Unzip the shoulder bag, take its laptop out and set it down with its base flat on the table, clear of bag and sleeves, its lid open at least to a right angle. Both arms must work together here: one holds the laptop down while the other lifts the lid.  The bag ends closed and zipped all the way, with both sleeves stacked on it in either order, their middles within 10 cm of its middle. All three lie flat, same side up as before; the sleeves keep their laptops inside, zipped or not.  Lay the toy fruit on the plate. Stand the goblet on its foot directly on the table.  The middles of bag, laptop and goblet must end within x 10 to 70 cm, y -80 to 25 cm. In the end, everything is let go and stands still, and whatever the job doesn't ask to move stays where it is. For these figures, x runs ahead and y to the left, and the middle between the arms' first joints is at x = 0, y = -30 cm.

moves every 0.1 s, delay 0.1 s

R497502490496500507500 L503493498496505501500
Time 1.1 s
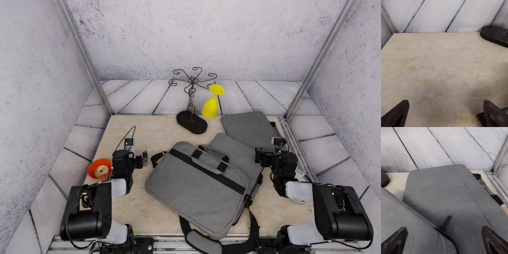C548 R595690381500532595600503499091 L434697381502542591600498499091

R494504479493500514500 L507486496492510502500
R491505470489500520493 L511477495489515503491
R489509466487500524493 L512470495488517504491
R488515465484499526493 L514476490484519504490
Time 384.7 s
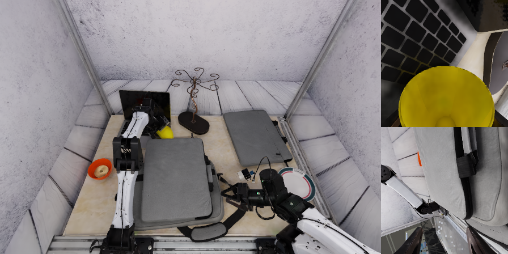C548 R534684319413546519544589490053 L465710423539588528570452552079

L501496499504501505490
L501489500510501509490
L500482500515501513490
L498475501518501516490
L497471501519501517490
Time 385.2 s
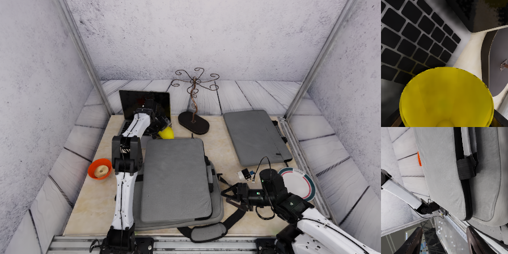C548 R534684319413546519544589490053 L467708423534587536573452548079

L494469502520501518490
L493469502522501519490
L492469503523501520490
L492469504525500521490
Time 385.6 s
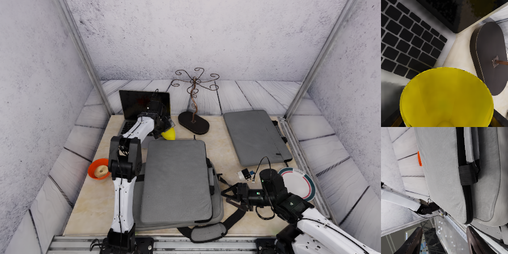C548 R534684319413546519544589490053 L469703421522584550580455539079

L491469505526499522490
L490470505526498523490
L489470505527498523490
L490471506527497524490
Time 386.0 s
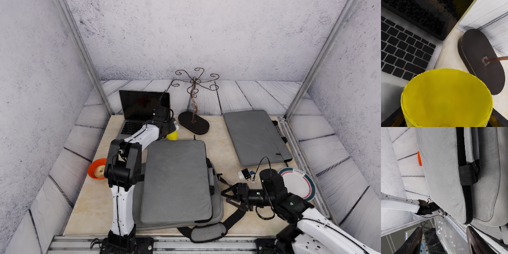C548 R534684319413546519544589490053 L474697419511572569589462526079

L491471506527496524490
L494472509525497522490
L495473511524499521490
L497473513523501518490
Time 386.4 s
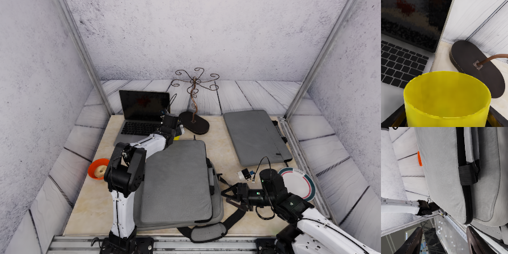C548 R534684319413546519544589490053 L478694418502558582594472517079

L498473514523503516490
L501473515523504515490
L505473516523506514490
L502476515518504509490
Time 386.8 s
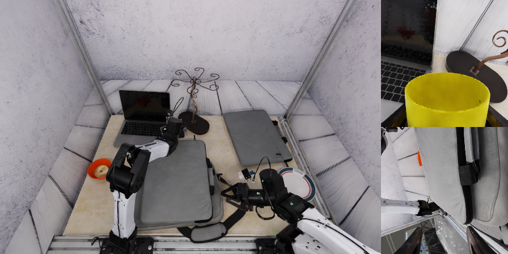C548 R534684319413546519544589490053 L481691420500541591599485507078

L504476514517505508490
L504476513516506506490
L505476512517507505490
L504477510514506503490
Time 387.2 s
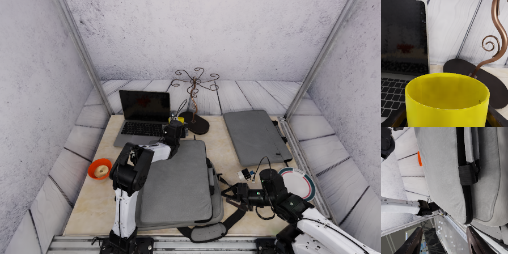C548 R534684319413546519544589490053 L483690422502532595600492501078

L505477510513507502490
L506477510513509502490
L507476511514510501490
L507476511514511501490
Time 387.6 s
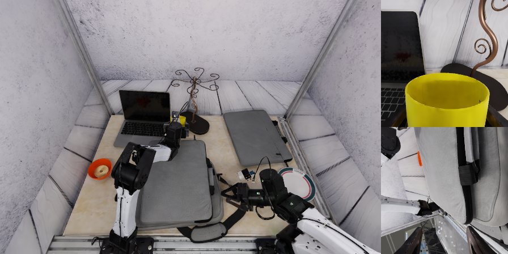C548 R534684319413546519544589490053 L485689423506525597600497495078

L507476510513510501490
L503477508511508500490
L499477507509505499490
L496478507508503498490
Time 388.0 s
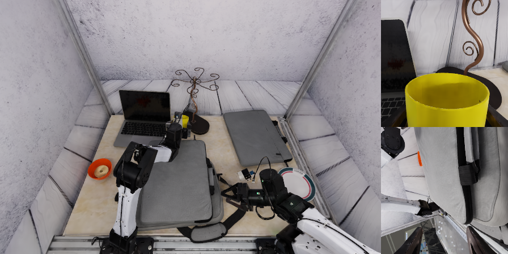C548 R534684319413546519544589490053 L488689424514521597599499486078

L494478508508502498490
L493478508508501498490
L493479508507501498490
L494481507506500498490
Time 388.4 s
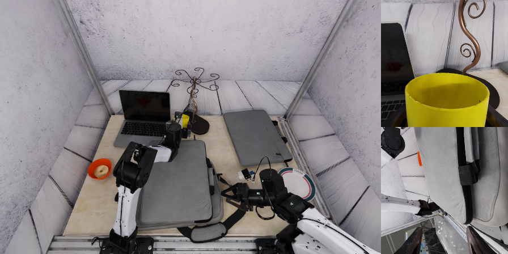C548 R534684319413546519544589490053 L488687425515518597599499485078

L497485504505500498490
L501487503504501499490
L502490502503501499490
L501493501
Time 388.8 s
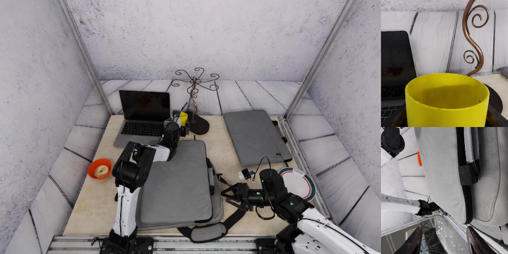C548 R534684319413546519544589490053 L487685426516515598599499484078

L501494501
L500495501
L500496501
hold
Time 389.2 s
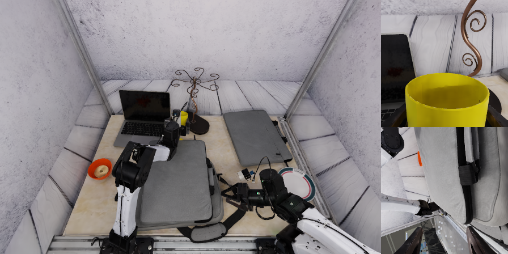C548 R534684319413546519544589490053 L487684426516514598599499484078

hold
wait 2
L500500511501500499490
L501500522502500499490
L502502531503499498490
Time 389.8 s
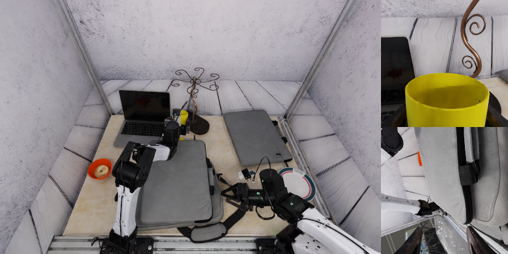C548 R534684319413546519544589490053 L488680429516510598599498484078

L501512533501500499490
L501519521
L501519518498501500490
L502516517
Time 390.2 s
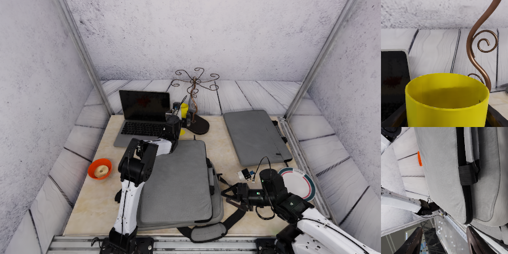C548 R534684319413546519544589490053 L488679437515506599599497485078

L503514519499501499490
L502516514
L501522510497500500490
L500525507496500500490
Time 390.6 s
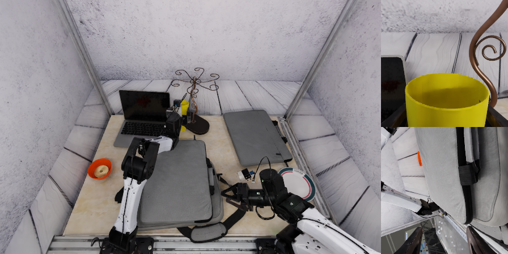C548 R534684319413546519544589490053 L489678442516503599599496484078

L500523505496500500490
L500523503496500500490
L500522502497500500490
L499521502
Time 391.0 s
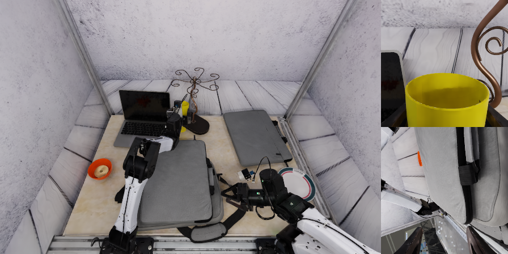C548 R534684319413546519544589490053 L489681444516504599599496485078

L499522502
L499521501
L499518501
L499515501
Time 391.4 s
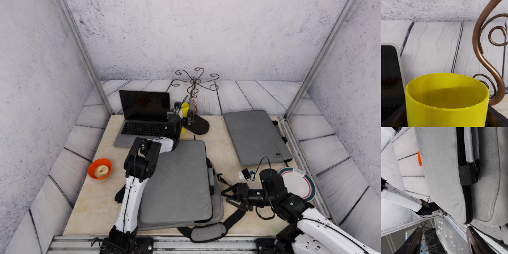C548 R534684319413546519544589490053 L489684444516505599599497485078

L499514501
L499513501
L499513501
L499513501
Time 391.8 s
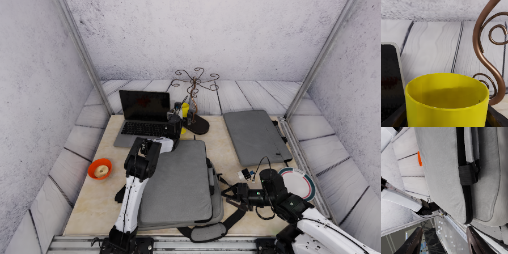C548 R534684319413546519544589490053 L489685444516505599599497485078

L499512500
L499508500
L500502500
hold
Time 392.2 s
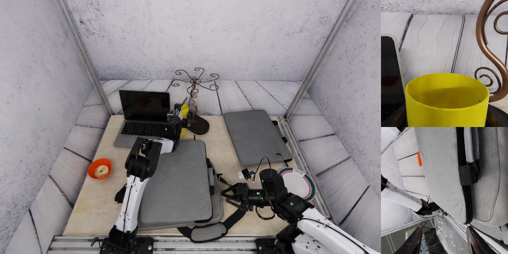C548 R534684319413546519544589490053 L489687444515506599599496485078

hold
hold
L500502499499501500508
L500503499
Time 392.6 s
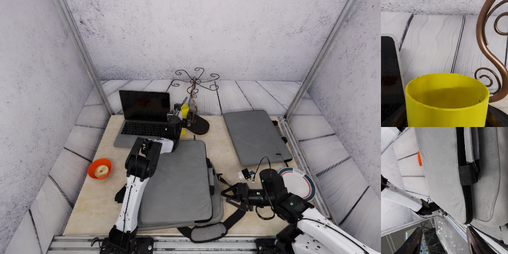C548 R534684319413546519544589490053 L489687444516506599599496485078

L500504496
L499504493498500501500
L498504490
L498504488497500501500
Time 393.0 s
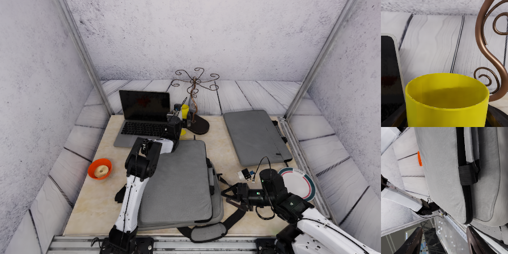C548 R534684319413546519544589490053 L489687444516505599599495484079

L497505486495500502500
L497505485494500502500
L498506484493500502500
L498506485493500502500
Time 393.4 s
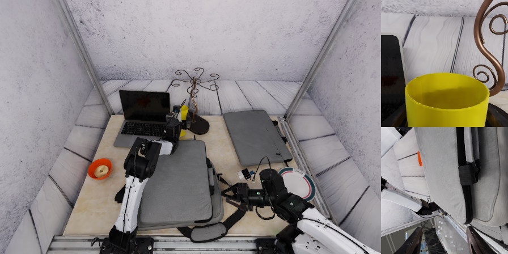C548 R534684319413546519544589490053 L488687441516504599599495484079

L499507484492500502500
L499507484492500502500
L500507487493500503500
L500507487493499503500
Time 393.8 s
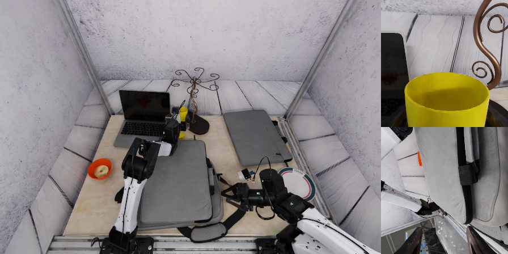C548 R534684319413546519544589490053 L487687438516506598599495484079

L500508486493499503500
L500508487493500503500
L499508487493500503500
L499509486492500503500
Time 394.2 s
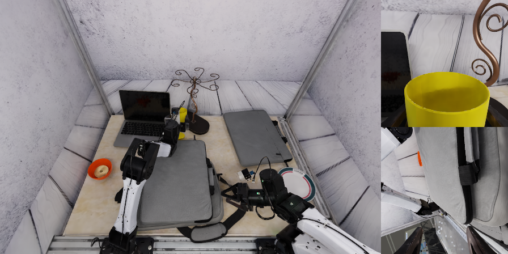C548 R534684319413546519544589490053 L486687437516507598599495484079

L500508486492500503500
L500508489493500503500
L500508491493500503500
L501508492494500503500
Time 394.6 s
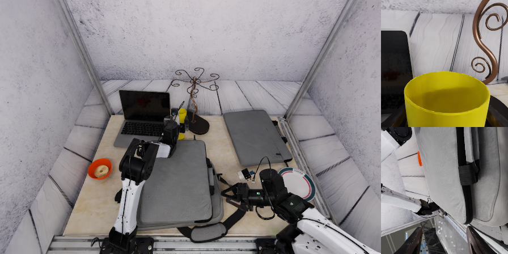C548 R534684319413546519544589490053 L486687435516508598599495484079

L501508492494500503500
L501508492494500503500
L501508493494500502500
L501508496495499502500
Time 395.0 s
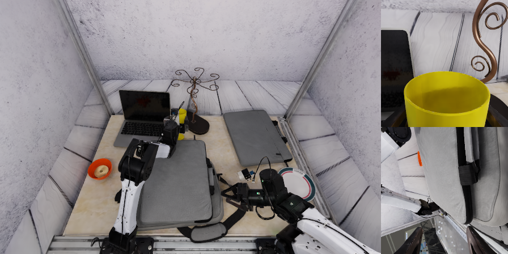C548 R534684319413546519544589490053 L486688434516510598599495484079

L501508497496499502500
L501507499497499501500
L500507499
L500507499
